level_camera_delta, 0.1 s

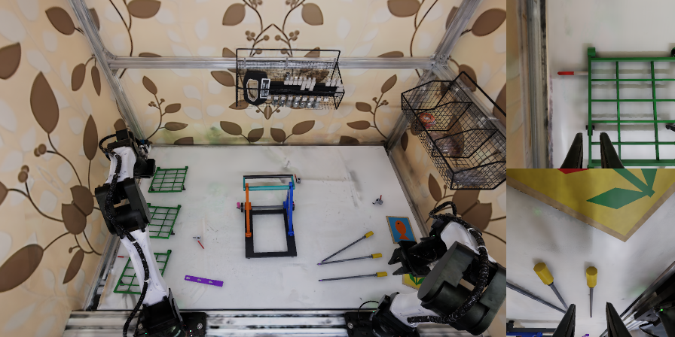R 440 835 281, -31 95 -2, 8 0 -100, 27. L -416 818 641, 0 94 34, 100 -1 2, 16. Camera 898, 0 77 63, 100 0 0

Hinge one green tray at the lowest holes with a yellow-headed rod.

R489538508503502498501 L499534514501499500499
